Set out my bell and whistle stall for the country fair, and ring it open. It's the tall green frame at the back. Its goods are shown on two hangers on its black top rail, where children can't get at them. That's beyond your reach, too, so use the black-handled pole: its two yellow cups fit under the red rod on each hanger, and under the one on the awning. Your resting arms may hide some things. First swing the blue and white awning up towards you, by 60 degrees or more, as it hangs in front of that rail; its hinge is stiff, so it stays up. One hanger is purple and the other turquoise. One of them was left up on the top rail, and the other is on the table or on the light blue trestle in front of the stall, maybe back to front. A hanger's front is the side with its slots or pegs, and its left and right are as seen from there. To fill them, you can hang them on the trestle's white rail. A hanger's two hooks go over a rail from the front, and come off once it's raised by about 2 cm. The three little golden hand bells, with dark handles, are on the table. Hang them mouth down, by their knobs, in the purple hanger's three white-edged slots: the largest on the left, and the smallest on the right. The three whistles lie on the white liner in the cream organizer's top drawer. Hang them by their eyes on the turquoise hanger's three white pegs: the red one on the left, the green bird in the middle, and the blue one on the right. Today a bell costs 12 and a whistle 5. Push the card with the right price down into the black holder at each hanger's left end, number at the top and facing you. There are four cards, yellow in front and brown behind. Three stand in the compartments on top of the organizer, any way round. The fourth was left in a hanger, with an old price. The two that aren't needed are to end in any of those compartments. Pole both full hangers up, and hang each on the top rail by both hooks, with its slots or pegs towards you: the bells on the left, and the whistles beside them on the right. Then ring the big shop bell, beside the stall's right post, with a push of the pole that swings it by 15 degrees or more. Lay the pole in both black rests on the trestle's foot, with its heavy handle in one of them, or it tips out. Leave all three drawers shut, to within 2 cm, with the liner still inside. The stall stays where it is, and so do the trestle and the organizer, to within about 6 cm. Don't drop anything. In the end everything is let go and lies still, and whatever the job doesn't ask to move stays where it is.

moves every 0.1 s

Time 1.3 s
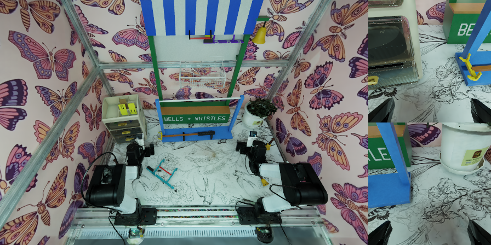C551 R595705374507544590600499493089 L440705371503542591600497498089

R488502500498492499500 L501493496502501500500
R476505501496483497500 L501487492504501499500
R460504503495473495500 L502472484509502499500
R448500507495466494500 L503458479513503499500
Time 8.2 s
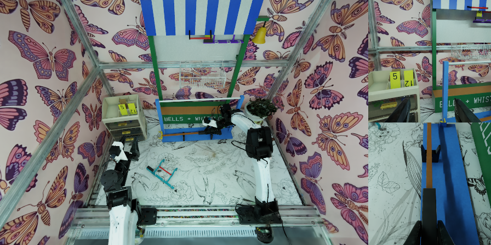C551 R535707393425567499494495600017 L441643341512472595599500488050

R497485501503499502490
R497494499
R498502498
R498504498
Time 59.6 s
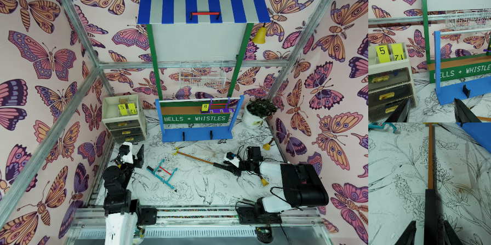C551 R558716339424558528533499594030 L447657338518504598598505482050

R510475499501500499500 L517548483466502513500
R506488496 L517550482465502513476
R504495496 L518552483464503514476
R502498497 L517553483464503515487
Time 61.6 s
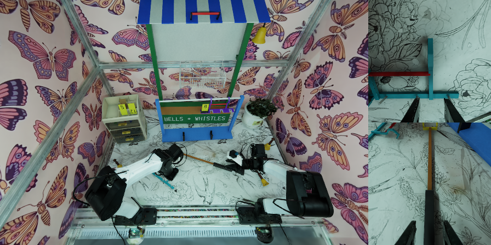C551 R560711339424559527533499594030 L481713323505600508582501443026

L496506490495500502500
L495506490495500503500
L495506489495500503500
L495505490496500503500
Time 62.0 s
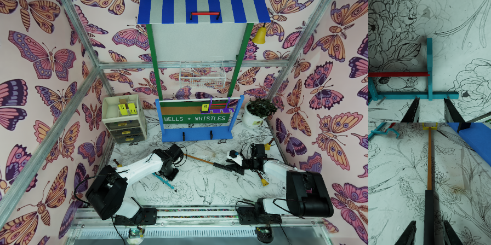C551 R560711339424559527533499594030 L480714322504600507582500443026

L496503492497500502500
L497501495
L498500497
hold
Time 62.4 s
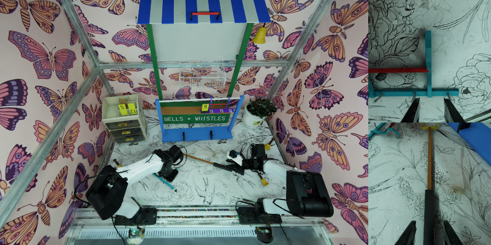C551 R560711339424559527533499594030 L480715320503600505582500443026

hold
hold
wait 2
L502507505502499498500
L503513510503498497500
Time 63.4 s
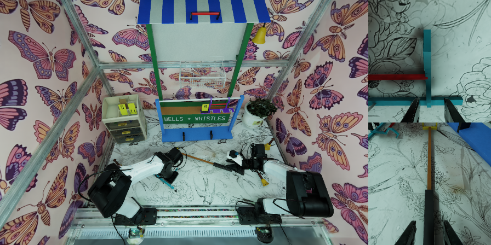C551 R560711339424559527533499594030 L480720320503600505582500443026

L501513507
L502508507502499499500
L501507507
L500508506501499499500
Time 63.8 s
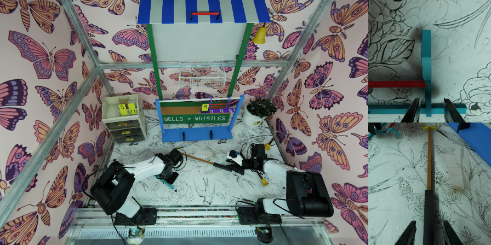C551 R561711339424559527533499594030 L480723320503600505582500443026

L499509504500499500500
L498510503
L499506504
L500503505
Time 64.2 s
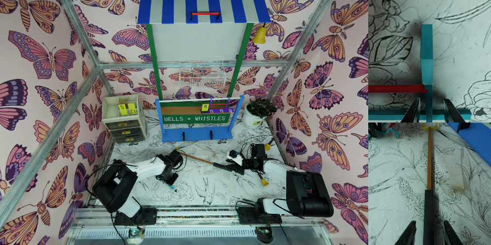C551 R561711339424559527533499594030 L479726320502600503583500444026

L501501506501499499473
L501501506501499499473
L501501505501499499491
L500501506501499499494
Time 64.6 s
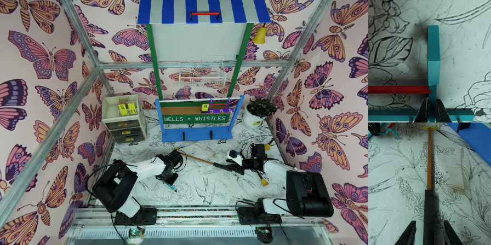C551 R561711339424559527533499594030 L479726320503600503583500444006

L500501506501499499494
L500501505501499499494
L501501505
L501501505
L501501505
L501501505
L501501505
L501501505
L501501505
L501501505
L497491501499499501494
L494480497497499503494
L498467504501498501494
L505455512506498499494
L510453526515496496494
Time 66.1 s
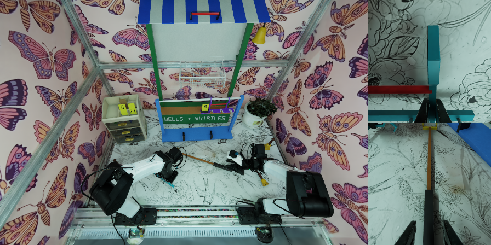C551 R561711339424559527533499594030 L480718321503600504584500445006

L513455534520494495494
L515455545527491494494
L519451555532488493494
L525444564538487491494
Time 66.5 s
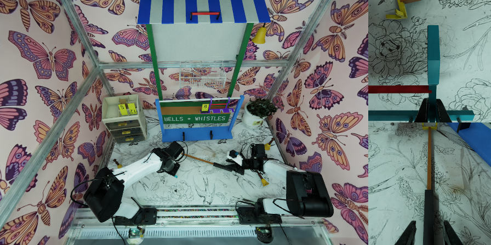C551 R561711339424559527533499594030 L484708332507597525588506452006

L528439570541486489494
L528435571543486488494
L528431572544485487494
L528427572545485486494
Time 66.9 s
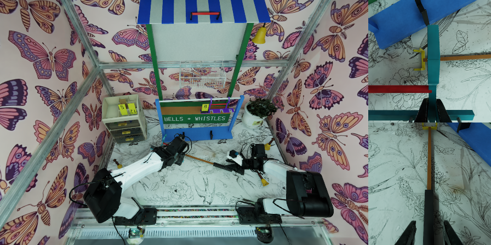C551 R561711339424559527533499594030 L491695349510582557593513465006

L528425572545485486494
L527427570544485486494
L526426567544485486494
L525425563544485486494
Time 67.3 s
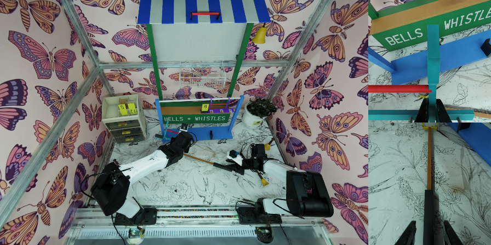C551 R561711339424559527533499594030 L497685365509560580597513479006

L524422560543485486494
L521424556541486487494
L518426552539486487494
L515433545535487488494
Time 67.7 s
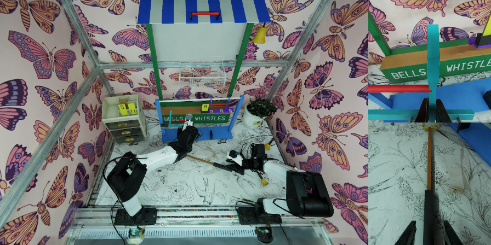C551 R561711339424559527533499594030 L505673382503531595599510494006

L513440539532488489494
L508449530525491491494
L505456521520493492494
L502463511515495494494
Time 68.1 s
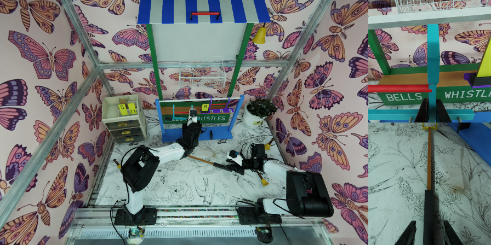C551 R561711339424559527533499594030 L510665393498510599600505502006

L499468507512495495494
L497474504509496496494
L498477503507497496494
L498479502506497496494
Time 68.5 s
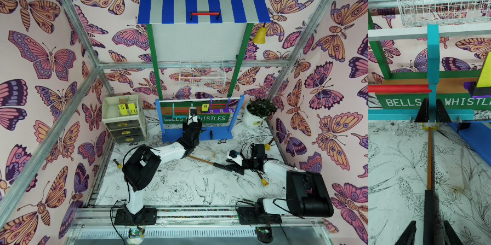C551 R561711339424559527533499594030 L510663393496506600600504504006

L498479502506498497494
L499482502505498497494
L499489501503499498494
L499495501
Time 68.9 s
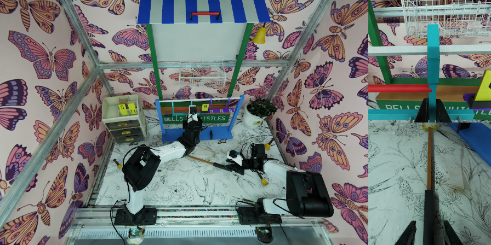C551 R561711339424559527533499594030 L510658394494501600600501506006

hold
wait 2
L499502506
L498503512
L498503520
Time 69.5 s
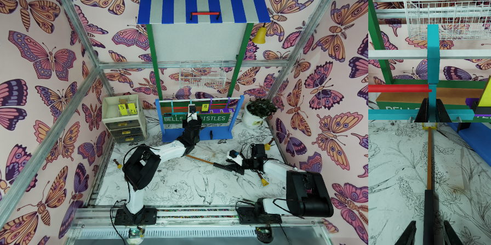C551 R561711339424559527533499594030 L509657396492500600600500508006

L498505524499500501494
L501505524
L502505522499501502494
L504506513498502502494
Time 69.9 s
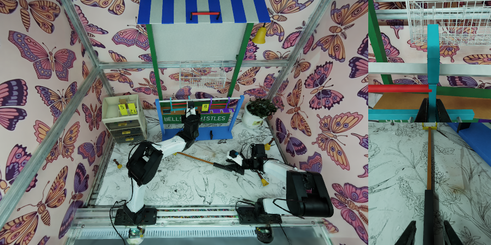C551 R561711339424559527533499594030 L507657403490499599599499510006

L505507507498503502494
L505510502498503502494
L504512501499503501494
L505517500499503501494
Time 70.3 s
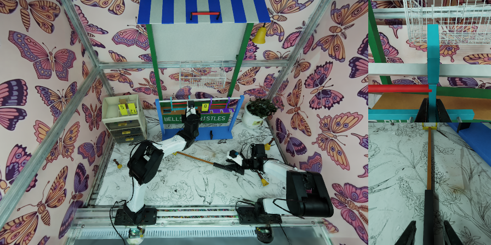C551 R561711339424559527533499594030 L507657405490499600600499510006

L506521499498503501494
L505520498498503502494
L505518498497503502494
L505514498498503502494
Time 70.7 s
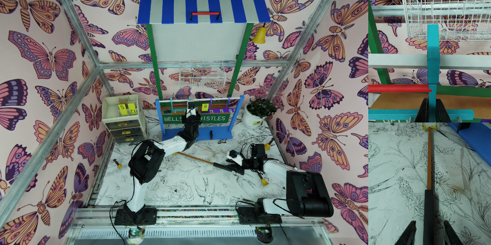C551 R561711339424559527533499594030 L508659405490499600600499510006

L504512498498503502494
L505513498498503502494
L505513498498503502494
L504512498498502502494
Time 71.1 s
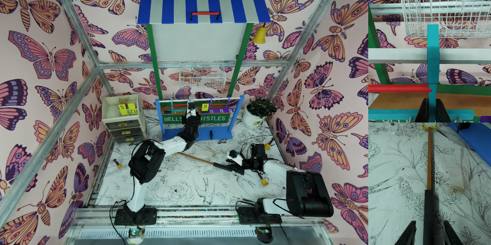C551 R561711339424559527533499594030 L508661405491500600600500509006

L503508499
L502504499
L500500500
hold
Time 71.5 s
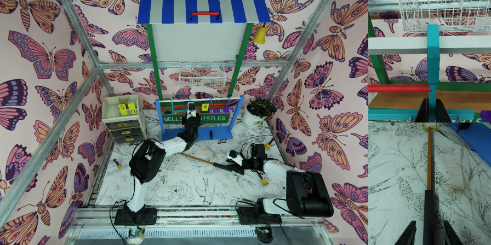C551 R561711339424559527533499594030 L508663405492501600600501508006

hold
L500499500500500499514
L500499500500500499514
L500500500500500500512
hold
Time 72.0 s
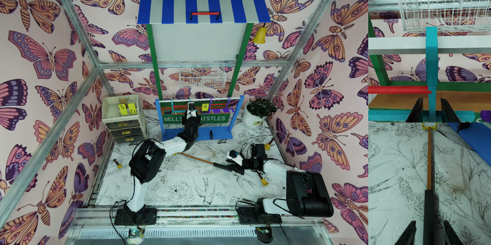C551 R561711339424559527533499594030 L508663405492500600600501508019

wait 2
L499499493500499499500
L499498487
L499499478
L502494470500500499500
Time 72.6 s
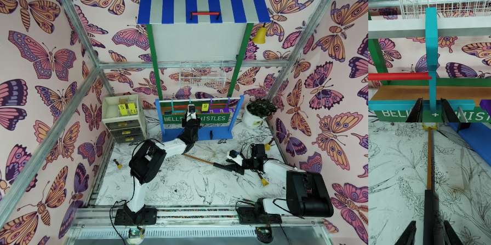C551 R561711339424559527533499594030 L508665403493502600600502507019

L497493468498501499500
L489487471498501498500
L465482478496499497500
L448482483493498497500
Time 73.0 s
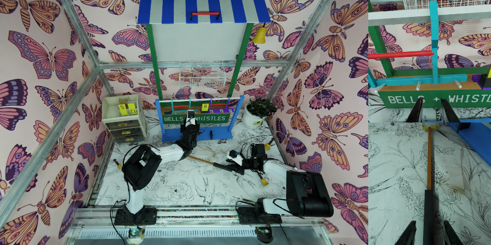C551 R561711339424559527533499594030 L505667392496507600600505504019

L432483487490498498526
L422483490488498498526
L421487490487500498514
L424491489485502498500
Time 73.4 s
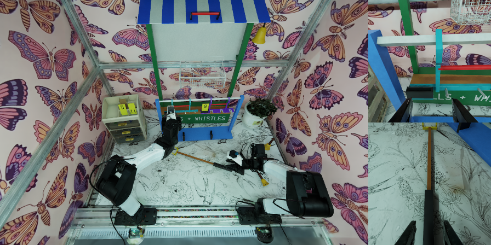C551 R561711339424559527533499594030 L479659390490515598600503509045

L426496490484503498500
L428498490483503498500
L429499490483503498500
L431496490484504498500
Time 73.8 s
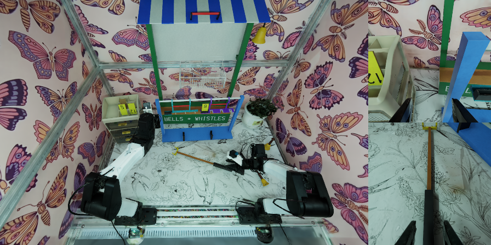C551 R561711339424559527533499594030 L451658389487530594599502513045

L431487492487503497500
L431478493490502497500
L438474493492502498500
L445475494494502499500
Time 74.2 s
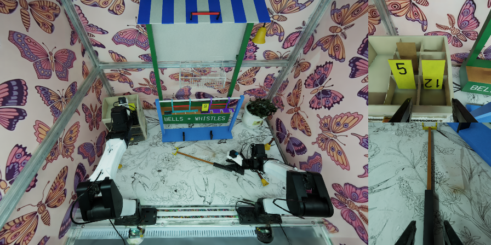C551 R561711339424559527533499594030 L424652388483539591598500518045

L460484499495502500500
L471494504495502500500
L487503509496503500500
L496504513497503500500
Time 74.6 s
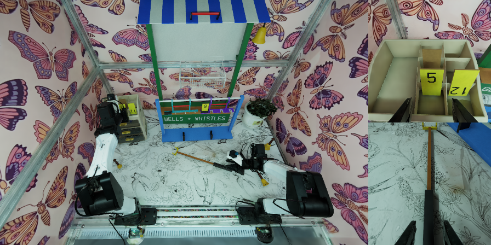C551 R561711339424559527533499594030 L414653390484543589598500518045

L501499510
L500492506
L500487501
L500485500503501501500
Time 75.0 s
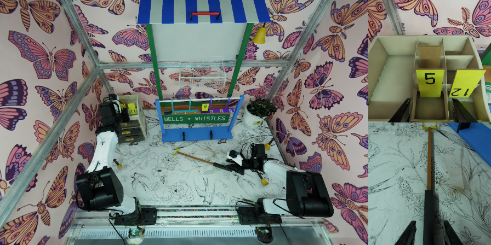C551 R561711339424559527533499594030 L414655392485546588599500517045

L500486500
L500486500
L500487500
L500491499
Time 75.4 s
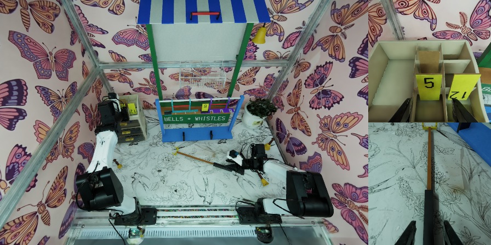C551 R561711339424559527533499594030 L414652392486544589599500516045

L500496499
L500498498
L500498498
L500497499
L500497499
L500497499
L500497499
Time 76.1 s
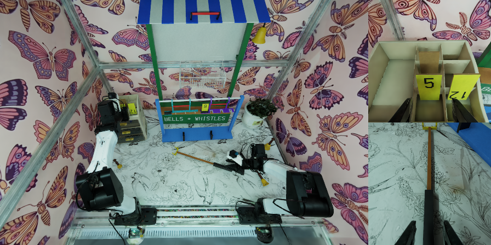C551 R561711339424559527533499594030 L414652392486544589599500516045

L500497499
hold
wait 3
L497502504
L496503507501499500500
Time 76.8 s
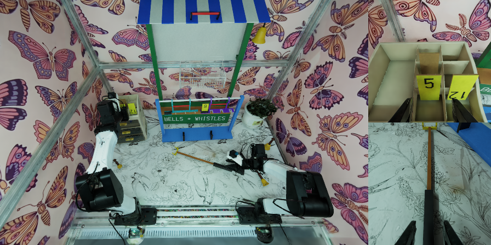C551 R561711339424559527533499594030 L414651392486543589599500516045

L495504510
L494505511502499500500
L494508513
L494511513
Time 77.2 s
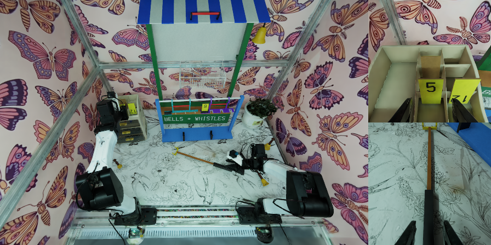C551 R561711339424559527533499594030 L413651393485542590599501516045

L495513513500500499500
L495513512
L496511510
L497509508
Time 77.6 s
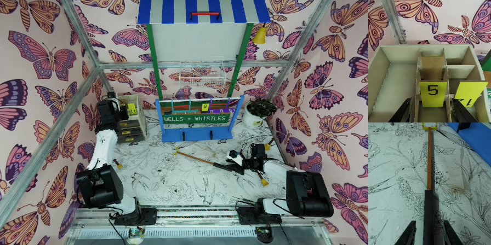C551 R561711339424559527533499594030 L412653395485542590599500516045

L498506507
L498506507
L498507507
L498507507
L498506506
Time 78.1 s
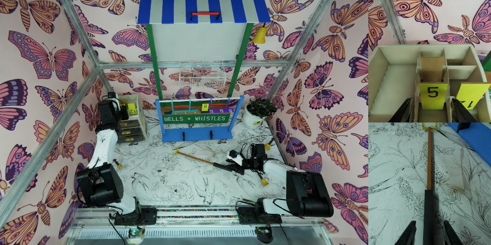C551 R561711339424559527533499594030 L412654396485542590599500516045

L499504503
hold
hold
hold
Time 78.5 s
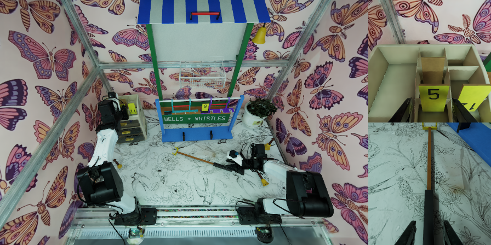C551 R561711339424559527533499594030 L412654397485542590599500516045

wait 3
L500502504
L500503507
L500503509
L501503508
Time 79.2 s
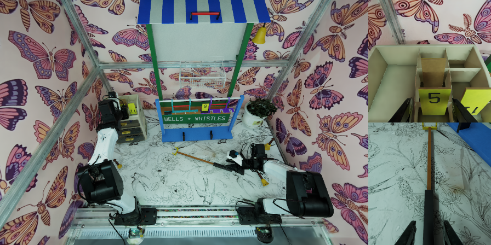C551 R561711339424559527533499594030 L412655398485542589599500516045

L501502508
L501502508
L500503509
L500503507
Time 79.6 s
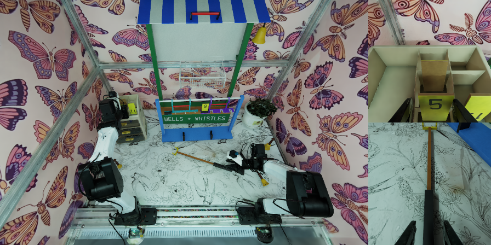C551 R561711339424559527533499594030 L411656400485542589599500516045

L500501505
L501499503
L501498502500500500495
L501498502500500500495
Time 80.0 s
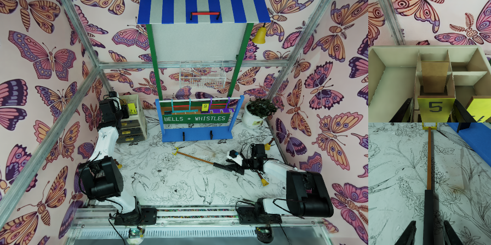C551 R561711339424559527533499594030 L411657400485542589599500516043

L501499502500500500492
L501501501500500500492
L501503500499500500494
L501503500
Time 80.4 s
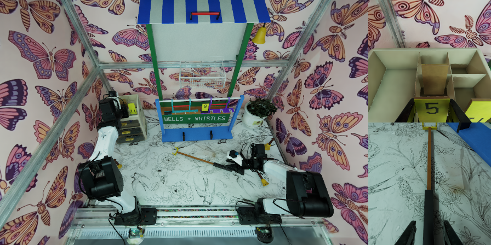C551 R561711339424559527533499594030 L411655401485541590599500516035

L501503500
L501503500
L501503500
L501503500
L501503500
L501503500
L501503500
L500503500
L501503500
L500503500
L500503500
L500503500
L500503500
L500502500
L500502500
L501502500
L500502500
L500502500
L501502500
L501502500
L500502500
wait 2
L501497499498500499500
L501493498496500499500
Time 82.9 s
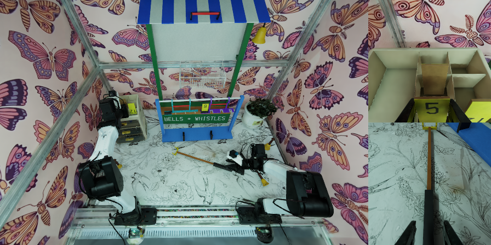C551 R561711339424559527533499594030 L411656401485543589599500517035

L501482498496500499500
L501472496
L501458493502500500500
L500447488505499501500
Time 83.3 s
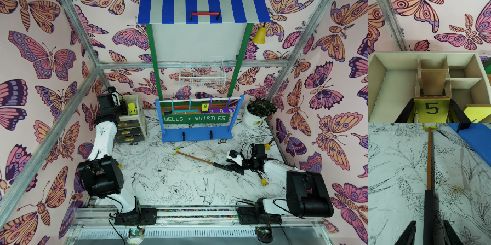C551 R561711339424559527533499594030 L411652401486547587599500516035

L501451476507498501500
L502456464507498501500
L508461460510497502500
L514462462513496502500
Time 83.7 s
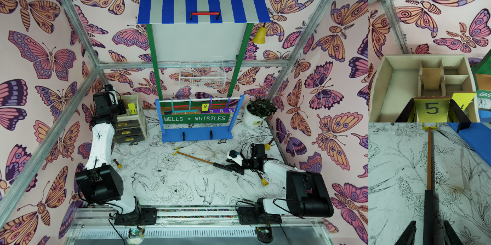C551 R561711339424559527533499594030 L413643394486545588599499516035

L530470474517496502500
L545475486520496502500
L560480493524497502500
L564477494527497501500
